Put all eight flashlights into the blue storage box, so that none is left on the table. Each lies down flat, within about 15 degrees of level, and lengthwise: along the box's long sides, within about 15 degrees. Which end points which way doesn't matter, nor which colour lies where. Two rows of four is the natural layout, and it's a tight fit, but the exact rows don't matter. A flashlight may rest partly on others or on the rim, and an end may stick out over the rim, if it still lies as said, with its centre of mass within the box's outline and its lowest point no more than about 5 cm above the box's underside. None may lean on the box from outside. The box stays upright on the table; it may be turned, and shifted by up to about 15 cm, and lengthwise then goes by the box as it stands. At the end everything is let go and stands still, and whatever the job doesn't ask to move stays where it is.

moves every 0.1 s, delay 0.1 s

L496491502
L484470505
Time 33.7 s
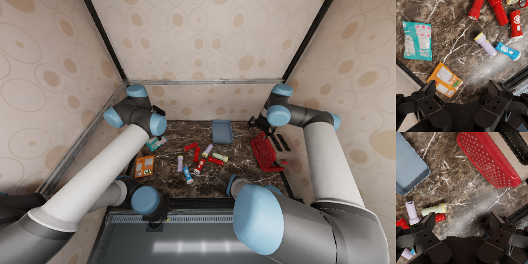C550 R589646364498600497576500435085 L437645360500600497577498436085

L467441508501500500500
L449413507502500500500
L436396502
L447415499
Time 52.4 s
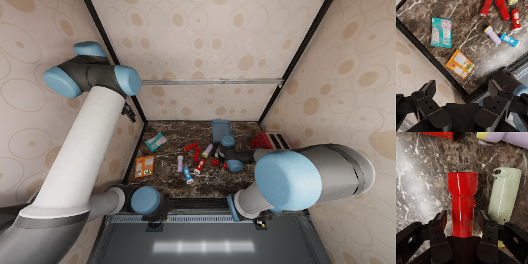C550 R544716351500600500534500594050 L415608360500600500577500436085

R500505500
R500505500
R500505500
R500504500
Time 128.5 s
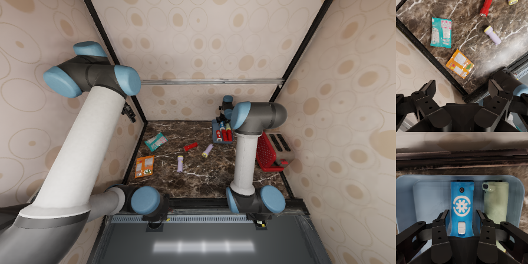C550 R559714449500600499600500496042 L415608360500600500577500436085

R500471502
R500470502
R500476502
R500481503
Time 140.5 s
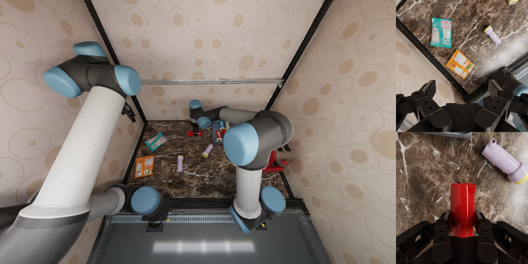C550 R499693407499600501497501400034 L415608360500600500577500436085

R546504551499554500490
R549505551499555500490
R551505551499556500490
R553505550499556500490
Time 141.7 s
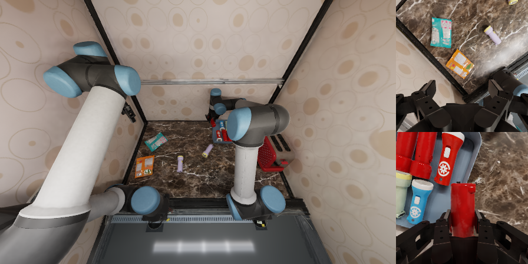C550 R535694441500600501402500479034 L415608360500600500577500436085

R535505520499530500490
R528505515499524500490
R520505510499517500490
R513505506499511500490
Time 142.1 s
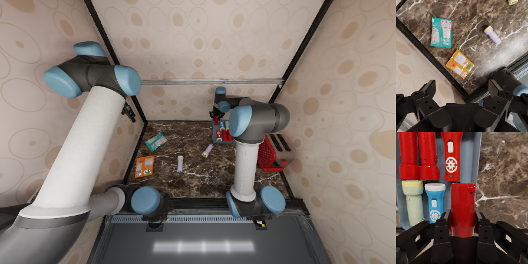C550 R543694446500600501400500503034 L415608360500600500577500436085

R508504503499506500490
R504504501499503500490
R502504500
R501504499
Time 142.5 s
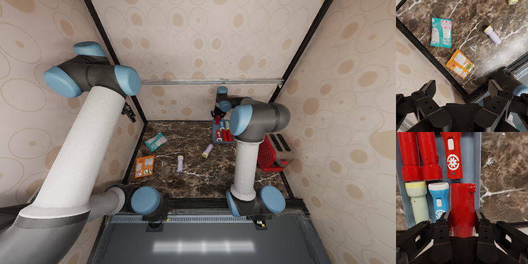C550 R545694447500600501400500508034 L415608360500600500577500436085

R500504499
R500504499
R500503499
R500502500
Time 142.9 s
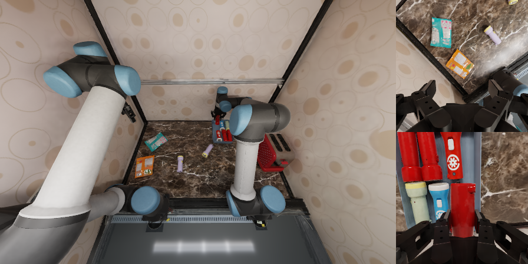C550 R545695447500600500400500508034 L415608360500600500577500436085

hold
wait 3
R500505500
R500511500
R500514500
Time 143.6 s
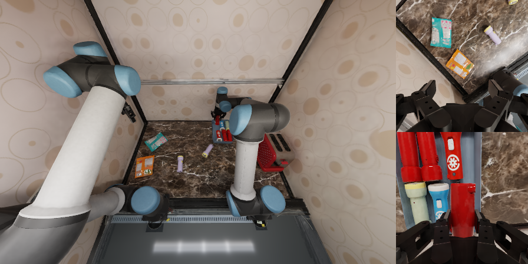C550 R545695447500600500400500508034 L415608360500600500577500436085

R500519499
R500522499
R500521499
R500523499
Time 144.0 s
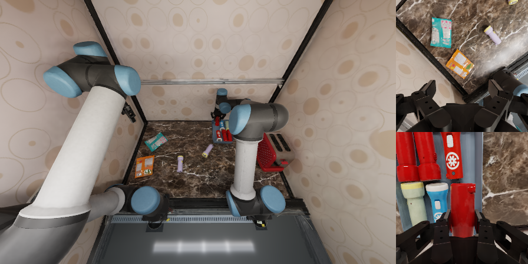C550 R545700447500600500400500508034 L415608360500600500577500436085

R500524499
R500522498
R500523498
R500524498
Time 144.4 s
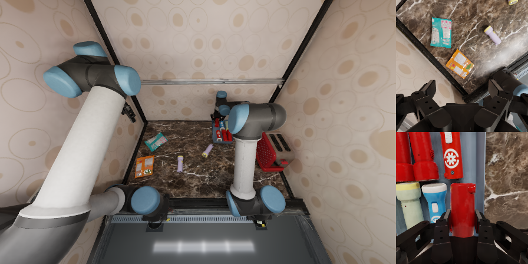C550 R545704447500600500400500508034 L415608360500600500577500436085

R500522498
R500523498
R500524498
R500522498
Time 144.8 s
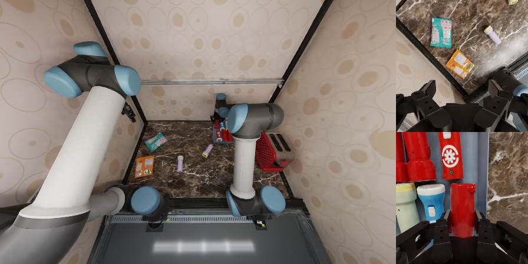C550 R545709447500600500400500508034 L415608360500600500577500436085

R502522498
R504522498
R510519498
R514516498
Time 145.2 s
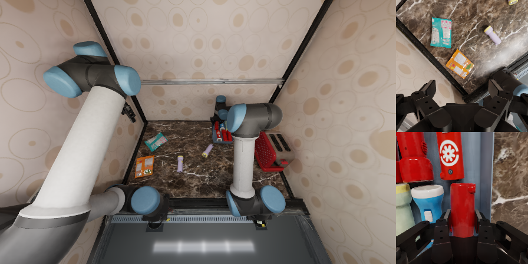C550 R546714447500600500400500508034 L415608360500600500577500436085

R513511498
R510507498
R506505498
R503503498499500500514
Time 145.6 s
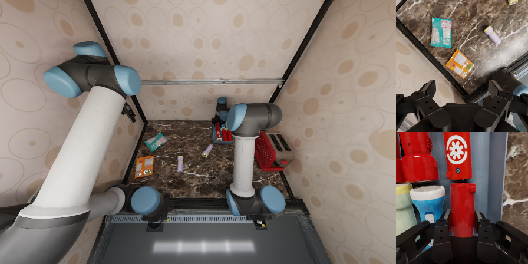C550 R548716447500600500400500508034 L415608360500600500577500436085

R501502498499500500508
R500501498499500500508
R499500498500500500508
R499494499500500500505
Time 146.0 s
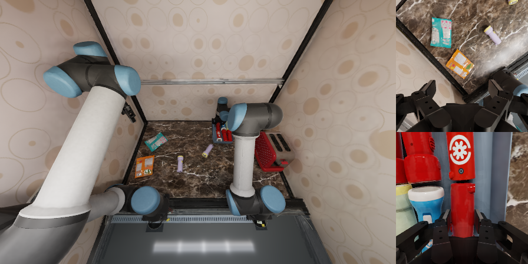C550 R549717447500600500400500508043 L415608360500600500577500436085

R499487499
R499481500
R499476501
R499472502
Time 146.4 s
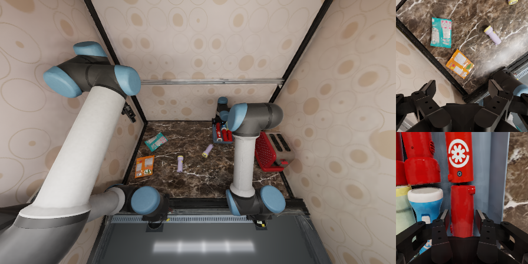C550 R549715446500600499400500508042 L415608360500600500577500436085

R499470503
R499468503
R499468503
R499473504
